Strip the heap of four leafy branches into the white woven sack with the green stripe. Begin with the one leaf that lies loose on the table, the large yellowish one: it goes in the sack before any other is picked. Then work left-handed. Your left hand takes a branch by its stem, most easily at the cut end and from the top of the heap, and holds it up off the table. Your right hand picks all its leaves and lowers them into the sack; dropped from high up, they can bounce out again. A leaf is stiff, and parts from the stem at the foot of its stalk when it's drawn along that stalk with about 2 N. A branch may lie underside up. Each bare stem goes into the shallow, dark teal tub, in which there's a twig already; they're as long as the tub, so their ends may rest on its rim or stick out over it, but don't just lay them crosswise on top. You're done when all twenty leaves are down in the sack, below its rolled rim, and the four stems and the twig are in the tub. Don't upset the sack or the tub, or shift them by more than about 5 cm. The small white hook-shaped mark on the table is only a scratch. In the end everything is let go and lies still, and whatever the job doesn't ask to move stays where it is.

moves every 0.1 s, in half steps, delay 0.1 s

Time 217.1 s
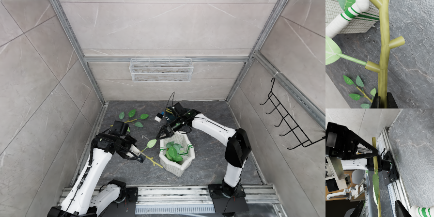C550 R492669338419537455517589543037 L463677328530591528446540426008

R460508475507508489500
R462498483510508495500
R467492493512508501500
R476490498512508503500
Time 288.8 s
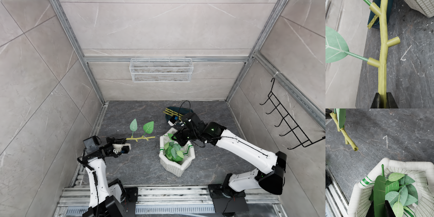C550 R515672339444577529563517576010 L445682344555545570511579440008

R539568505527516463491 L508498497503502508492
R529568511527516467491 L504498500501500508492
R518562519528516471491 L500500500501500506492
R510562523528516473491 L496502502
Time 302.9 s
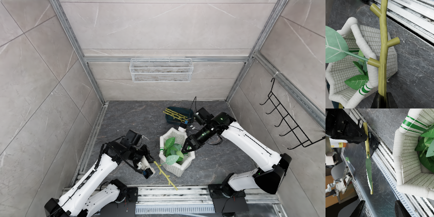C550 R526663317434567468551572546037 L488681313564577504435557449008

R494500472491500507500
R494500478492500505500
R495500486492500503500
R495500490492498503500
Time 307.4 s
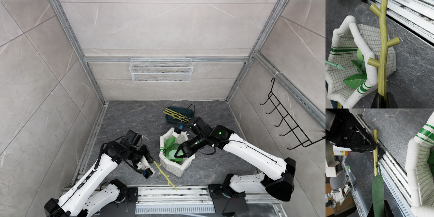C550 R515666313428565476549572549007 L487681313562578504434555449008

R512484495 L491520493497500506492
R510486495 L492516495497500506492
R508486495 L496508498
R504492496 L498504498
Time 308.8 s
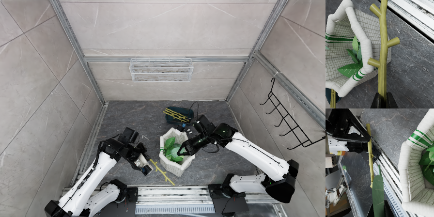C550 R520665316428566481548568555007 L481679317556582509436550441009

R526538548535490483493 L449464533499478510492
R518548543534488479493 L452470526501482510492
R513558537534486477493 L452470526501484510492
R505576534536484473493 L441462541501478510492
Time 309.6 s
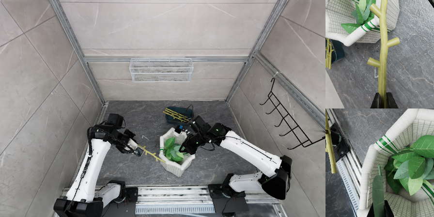C550 R523678325442581495547538579007 L465670331544587520449543426008

R485590517528484475493 L451470557503478506492
R489584517526488476493 L450472569503476506492
R492574519524490478493 L456476572502478504492
R495552516519494484493 L464480575504478504492
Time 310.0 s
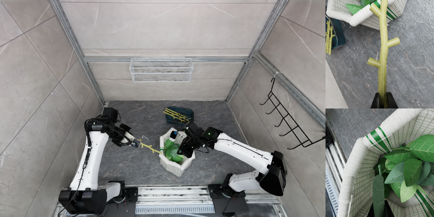C550 R522688326450587500543524587007 L458667340540588525456542421008

R497538514513498489493 L470484575504478504492
R501526510507500491531 L481486578506478501492
R503522506503500494531 L483484584508476501492
R512494505510510495523 L489486585508476501492
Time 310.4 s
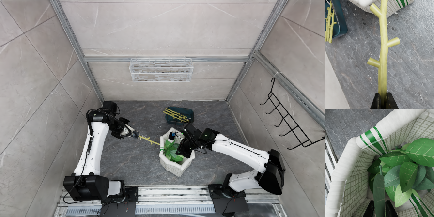C550 R521690328452588504541518589037 L455667351536589527462540417008

R523466508516522499500 L495488585508478499492
R527454508520526498500 L496488573510480499492
R531436507522532502500 L504488568510482499492
R533430511522536502500 L508488568510482499492
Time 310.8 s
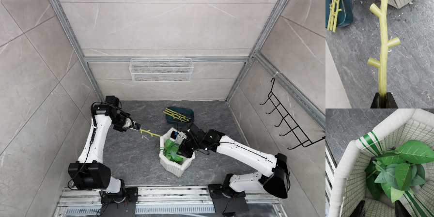C550 R523683328451586515547511588037 L454668360533590529468540414008

R531438513518536500500 L508486564510484499492
R535434515520538502500 L512490569510484499492
R539432515520540502500 L515494575510484499492
R533452513516534501500 L514490563512486499492
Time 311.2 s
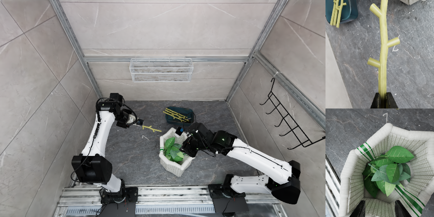C550 R527672329451582530558505581037 L457669368531590531472540413008

R523472512510526499500 L520494572512486499492
R515496513506518497500 L527496580512484499492
R509506509504512496500 L537500595512482497492
R505506508504510496500 L527498580512484497492
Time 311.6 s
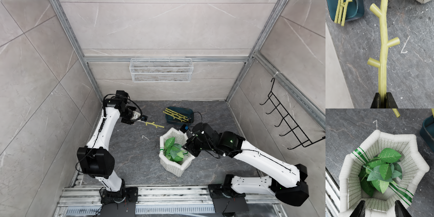C550 R530668329452580536563503577037 L461671375530590532474540412008

R503506508502508498500 L529500576512484497492
R503506506502508498500 L535496577514484497492
R501506506 L550500588516486497492
R500506504 L539498575514486497492
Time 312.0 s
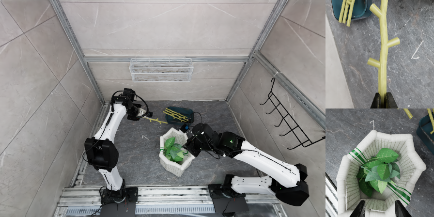C550 R530668330454580539566501575037 L468676385529590534478541411009

R498506502 L539502573514486497492
R498506500 L541502573514486497492
R498506500 L555504581516488497492
R498506500 L544500568514490497492
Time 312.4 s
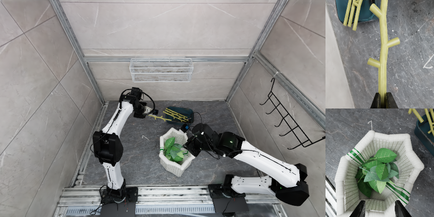C550 R530668330455580540567501574037 L474680391528590535480541411008

R498504500 L546504564514490497492
L548504564514488497492
L560510571516488497492
L551506560514490495492
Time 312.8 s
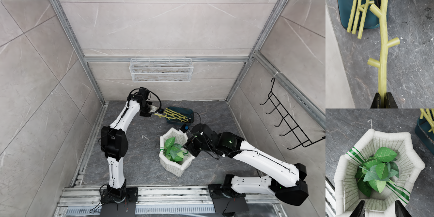C550 R530669330456580539567501574037 L484685398527589536480542411008

L551510556514492495492
L553508558514492497492
L564512565516492497492
L555508553516494497492
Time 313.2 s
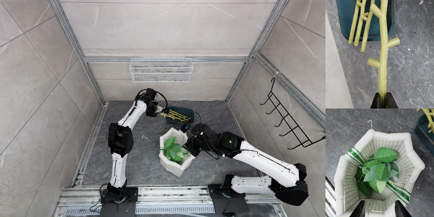C550 R530668330455580540567501574037 L492691403526589536480542411008

L554516543514496497492
L554516543514496497492
L565522551514498497492
L554514545514498497492
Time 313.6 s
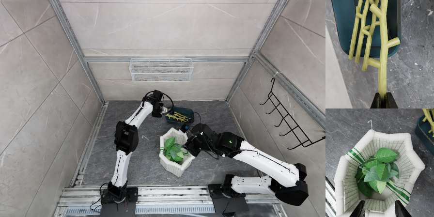C550 R530668330455580540567501574037 L501698405526590536477542412008

L554522537512502499492
L551526534512504503492
L557530537514508503492
L547528532512510505492
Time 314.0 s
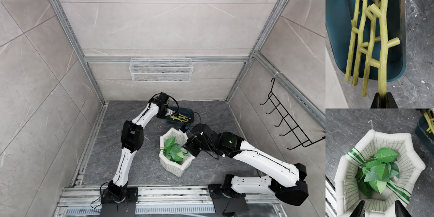C550 R530668330455580539567501574037 L509705407525590535473541413009

L533520529510512505492
L515498529512506503492
L504486526512504501492
L500482520510500499518
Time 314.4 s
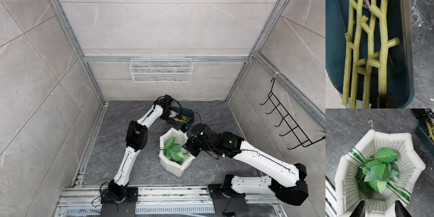C550 R530668330455580539567501574037 L513710408524591535467541415008

L502480520510500497518
L495454508508498497515
L486428495508498497500
L478402484508498497500
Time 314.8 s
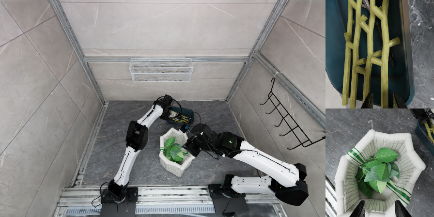C550 R530668330455580539567501574037 L513710407524591533466540415025

L483400489512498497500
L479384486514498495500
L476392482512498495500
L474406478508498497500
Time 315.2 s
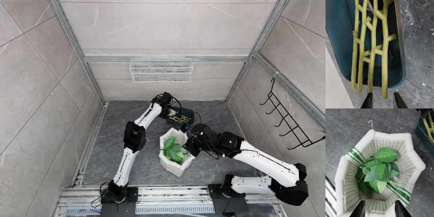C550 R530668330455580539567501574037 L511699404525590535467542416025

L474416478506498499500
L478432484506498499500
L481436490508498497500
L483434493510498497500
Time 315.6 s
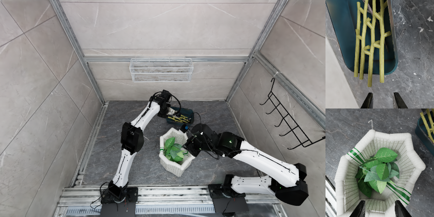C550 R530668330455580539567501574037 L509693400524591534466540415025

L486432495510498497500
L486434497510498497500
L486436499510498497500
L486434501512498495500
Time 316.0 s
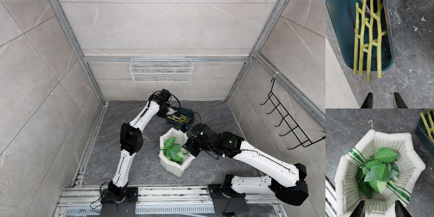C550 R530668330455580539567501574037 L508691399523592533466539415025

L488430501514498495500
L490430503514498495500
L492436505514498495500
L493442509514498495500
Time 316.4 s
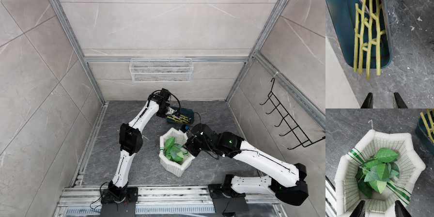C550 R530668330455580539567501574037 L507688397523592533465539415025

L491446509514498495500
L493446509514498495500
L493446509514498495500
L495452508512498495500
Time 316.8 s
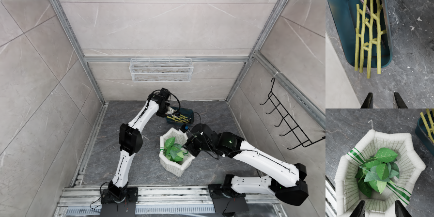C550 R530668330455580539567501574037 L507686397524591534466541415025

L497466508510498497500
L497488506
L496504504
L496510504
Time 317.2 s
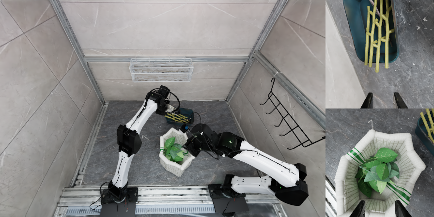C550 R530668330455580539567501574037 L507680398526589538467545417025

L498510504
L498510504
L500510502
L502510502
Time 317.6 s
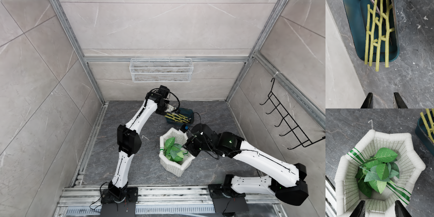C550 R530668330455580539567501574037 L506681398525589538467545417025

L502508502
L502508502
L502508502
L502508502
L502506500
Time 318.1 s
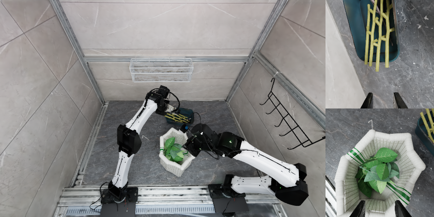C550 R530668330455580539567501574037 L506681398525589539467545417025

L502506500
L502506500
L502506500
L500506500
L500506500
L500506500
L502506500
L500504500
L500504500
L500504500
L502504500
L500504500
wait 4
